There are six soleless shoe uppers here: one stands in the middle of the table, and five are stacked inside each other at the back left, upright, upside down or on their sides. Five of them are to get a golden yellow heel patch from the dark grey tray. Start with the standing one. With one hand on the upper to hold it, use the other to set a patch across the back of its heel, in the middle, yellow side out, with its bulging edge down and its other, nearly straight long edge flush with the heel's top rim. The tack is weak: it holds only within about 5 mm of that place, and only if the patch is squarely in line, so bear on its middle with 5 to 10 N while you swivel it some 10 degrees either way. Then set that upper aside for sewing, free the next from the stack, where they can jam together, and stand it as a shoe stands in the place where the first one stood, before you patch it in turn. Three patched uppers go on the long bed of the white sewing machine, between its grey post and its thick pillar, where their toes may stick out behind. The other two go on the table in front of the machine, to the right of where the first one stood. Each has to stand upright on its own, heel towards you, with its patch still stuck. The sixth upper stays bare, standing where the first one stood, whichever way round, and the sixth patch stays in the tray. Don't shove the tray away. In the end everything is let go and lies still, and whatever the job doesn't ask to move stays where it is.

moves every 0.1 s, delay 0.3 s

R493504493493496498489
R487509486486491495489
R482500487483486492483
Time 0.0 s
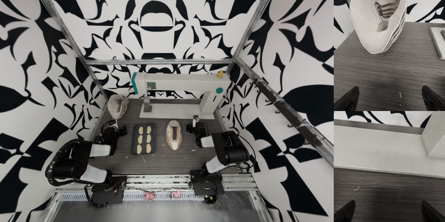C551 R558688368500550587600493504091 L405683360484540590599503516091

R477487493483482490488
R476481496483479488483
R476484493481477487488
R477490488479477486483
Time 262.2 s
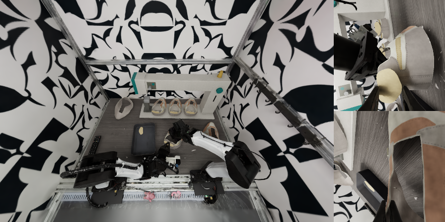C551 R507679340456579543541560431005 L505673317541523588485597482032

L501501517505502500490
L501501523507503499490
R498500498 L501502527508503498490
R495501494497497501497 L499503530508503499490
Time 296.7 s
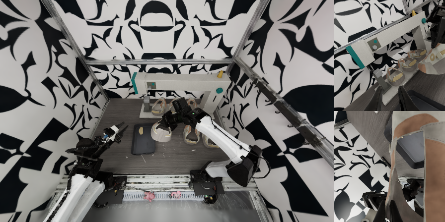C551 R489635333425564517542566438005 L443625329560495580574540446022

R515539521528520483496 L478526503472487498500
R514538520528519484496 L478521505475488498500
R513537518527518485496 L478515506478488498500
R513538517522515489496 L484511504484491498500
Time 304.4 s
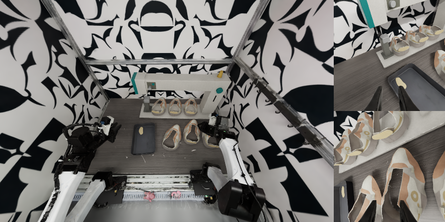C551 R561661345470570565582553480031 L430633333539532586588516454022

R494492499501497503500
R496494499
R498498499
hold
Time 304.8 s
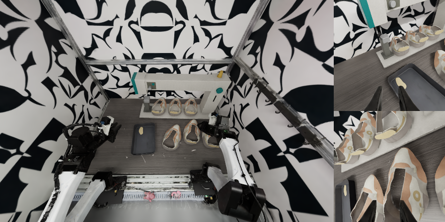C551 R560659345468569565582555482031 L430633333539532586588516454022

hold
hold
hold
hold
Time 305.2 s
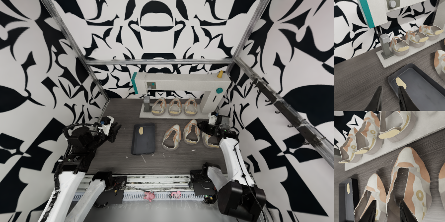C551 R559658344466568565581556484031 L430633333539532586588516454022

hold
hold
hold
hold
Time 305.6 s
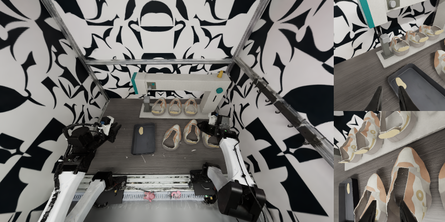C551 R559658344466568565581556484031 L430633333539532586588516454022

hold
hold
hold
hold
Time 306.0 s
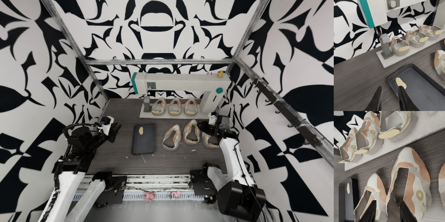C551 R559658344466568565581556484031 L430633333539532586588516454022

hold
hold
hold
hold
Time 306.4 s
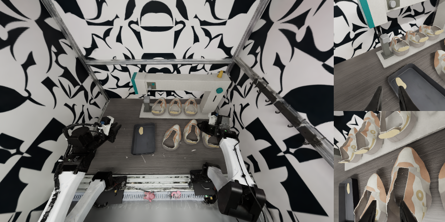C551 R559658344466568565581556484031 L430633333539532586588516454022

done
